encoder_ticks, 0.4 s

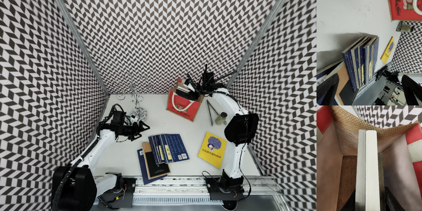R joints 8 123 117 -42 -25 -47, 550 -155 210, 54 49 -68, 82 -51 28, 34. L joints -5 74 48 -38 46 -32, 266 161 152, 23 -75 -62, 18 -60 78, 93. Camera -42 64 796, 63 1 -78, 0 -100 -1
2135,3447,3384,1568,1769,1510,34,1996,2890,2595,1613,2574,1682,93

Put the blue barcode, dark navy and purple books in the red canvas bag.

2135,3447,3386,1566,1768,1509,46,1996,2890,2595,1613,2574,1682,93
